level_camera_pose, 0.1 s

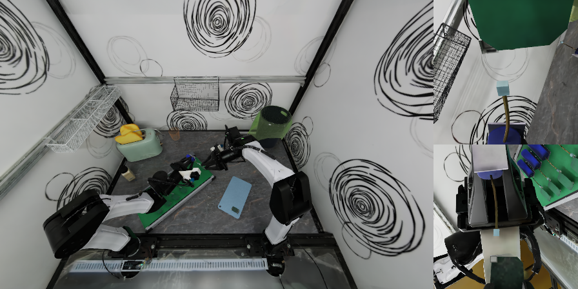R -52 548 335, -90 37 -24, 43 85 -29, 22. L -130 591 396, 52 0 85, 36 91 -22, 19. Camera 801, 0 77 64, 100 0 0
R487637334410537476543585471022 L467648349552500585536591478019

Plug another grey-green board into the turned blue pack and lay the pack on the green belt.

R486641336411539479544585471000 L469645348554496584538590479000
